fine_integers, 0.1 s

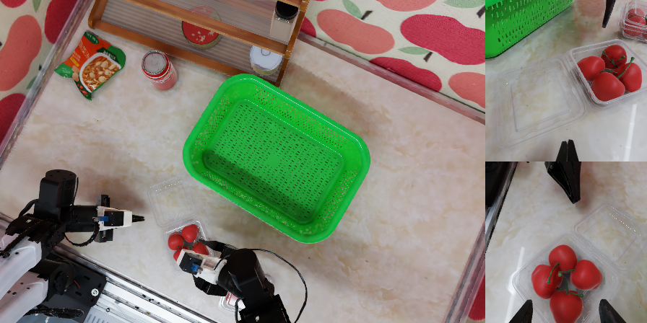R 186 36 77, -1 78 -62, 100 2 0, 56. L 196 198 49, 35 -79 -50, -90 -43 5, 0. Camera 335 -3 966, 9 4 -100, 43 -90 0
18620,3559,7694,-16656,-16967,-8105,5604,19636,19821,4919,19766,-12060,11039,0

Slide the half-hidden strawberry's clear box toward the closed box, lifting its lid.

18687,3702,7895,-16653,-16964,-8175,5570,19566,19685,5371,18738,-12662,11662,0
